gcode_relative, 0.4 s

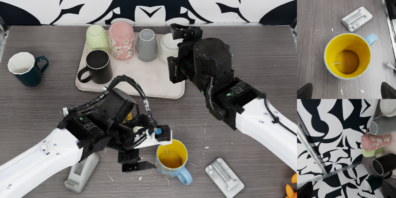R 445 -51 286, 86 39 -33, -36 0 -93, 93. L 211 5 147, -2 -67 -74, -100 3 0, 93. Camera 1 19 860, 45 -1 -89, -1 -100 0

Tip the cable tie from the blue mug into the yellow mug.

T1 G91 G1 X0.0 Y0.0 Z0.0 A0.0 B0.0 C0.0 S93.8
T2 G91 G1 X-3.2 Y-33.8 Z-32.9 A0.0 B0.0 C0.0 S93.8
